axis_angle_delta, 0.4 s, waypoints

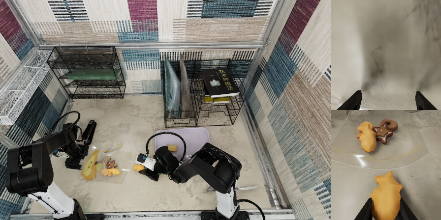R 225 54 33, 19 82 -54, 97 -23 -2, 33. L 275 368 21, 0 3 -100, 99 -13 -1, 70. Camera -123 -68 909, 63 0 -77, -2 -100 -2

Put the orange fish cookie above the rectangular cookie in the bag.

right position: -0.1 0.6 1.3; rotation: 0.85 -0.43 0.31 2.6; gripper: 0.0
left position: 0.0 0.0 0.0; rotation: 0.20 0.61 0.77 0.1; gripper: 7.0
